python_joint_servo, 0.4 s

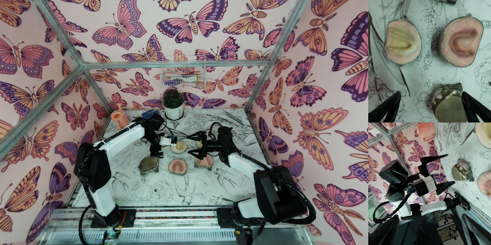R joints 14 85 39 26 -68 93, 293 -73 197, 13 98 -13, -39 -7 -92, 95. L joints -29 110 90 -64 15 61, 318 81 104, -4 -28 -96, -100 1 4, 95. Camera -49 -48 798, 64 0 -77, -1 -100 -1
right.servo_j([0.240, 1.489, 0.678, 0.458, -1.178, 1.630])
right.gripper.move(0.095)
left.servo_j([-0.498, 1.922, 1.575, -1.123, 0.255, 1.071])
left.gripper.move(0.095)

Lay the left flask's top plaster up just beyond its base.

left.servo_j([-0.400, 1.653, 1.246, -1.020, 0.196, 0.964])
